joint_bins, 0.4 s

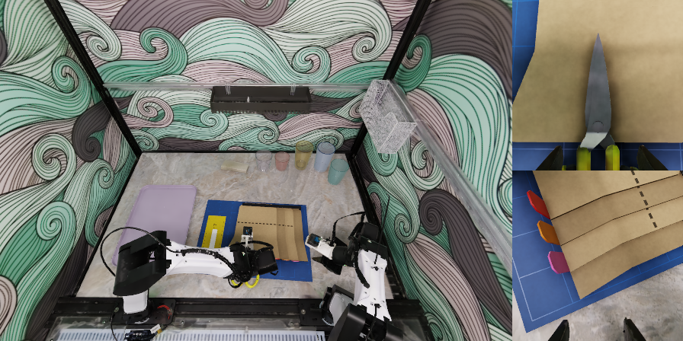R joints -27 55 30 -59 -38 -94, 169 -276 87, 36 51 -78, 90 -41 15, 41. L joints -75 110 67 -39 -30 -70, 173 -27 40, 53 -1 -85, -6 -100 -3, 54. Camera -127 -68 887, 65 1 -76, 1 -100 0

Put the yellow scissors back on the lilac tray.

128 128 128 128 128 128 110 128 128 128 128 128 128 145
